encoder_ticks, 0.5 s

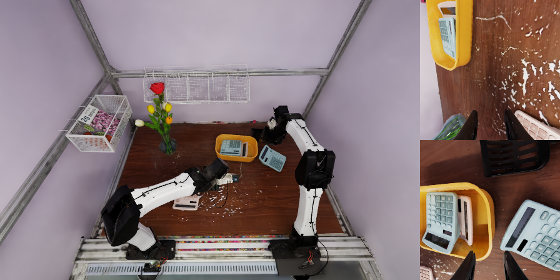R joints 1 125 117 -66 -15 17, 488 -241 135, 27 29 -92, -18 -92 -34, 34. L joints -54 87 63 -33 -21 46, 277 33 141, 57 -20 -80, -81 -1 -58, 34. Camera -121 55 886, 64 0 -77, -1 -100 0
2063,3466,3374,1302,1877,2236,34,1438,3040,2768,1671,1807,2573,34

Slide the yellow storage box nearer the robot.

2063,3466,3374,1302,1877,2236,34,1285,2980,2706,1459,1621,2345,34
